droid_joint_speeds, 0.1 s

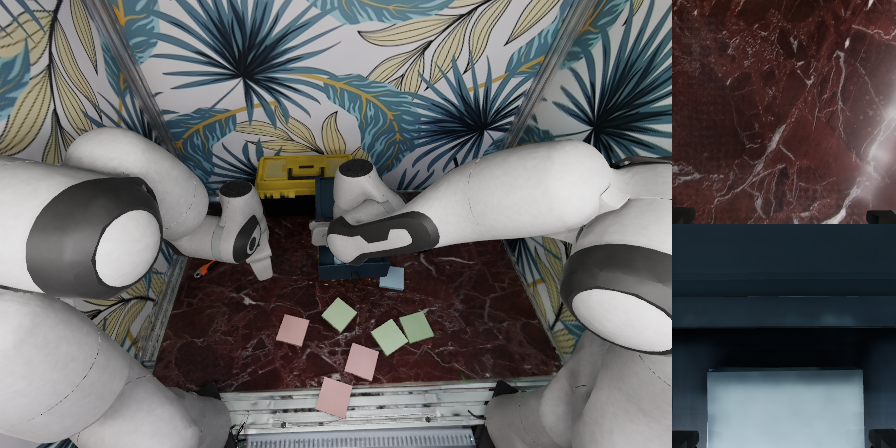R joints 6 14 -16 -126 6 139 82, 401 15 192, 1 0 -100, 6 -100 0, 76. L joints 25 6 19 -153 -5 158 102, 409 271 125, 0 0 -100, -92 -38 0, 78. Camera -67 64 872, 63 -2 -78, -1 -100 1

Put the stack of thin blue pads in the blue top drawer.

[-0.02, 0.00, 0.03, 0.00, -0.01, 0.00, 0.01, 0.00, 0.00, 0.00, 0.00, 0.00, 0.00, 0.00, 0.00, 0.00]
